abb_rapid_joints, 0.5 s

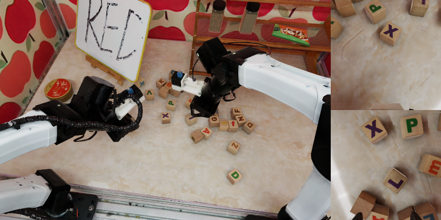R joints 35 102 79 -51 -11 -35, 303 -51 114, 13 31 -94, 95 -32 3, 45. L joints -29 60 32 -23 9 12, 234 140 104, 47 -45 -76, -70 -71 -1, 30. Camera -118 -8 695, 57 7 -82, 12 -99 0
T_ROB_R: MoveAbsJ [35.0,101.7,79.1,-50.9,-10.7,-34.6], vmax, fine, tool0;
T_ROB_R: g_MoveTo 45.1;
T_ROB_L: MoveAbsJ [-29.4,59.7,32.1,-22.8,9.3,12.2], vmax, fine, tool0;
T_ROB_L: g_MoveTo 29.8;

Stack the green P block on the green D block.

T_ROB_R: MoveAbsJ [34.9,117.8,99.2,-58.1,-13.6,-42.0], vmax, fine, tool0;
T_ROB_R: g_MoveTo 45.2;
T_ROB_L: MoveAbsJ [-19.3,45.8,23.8,-29.9,16.3,21.4], vmax, fine, tool0;
T_ROB_L: g_MoveTo 18.4;
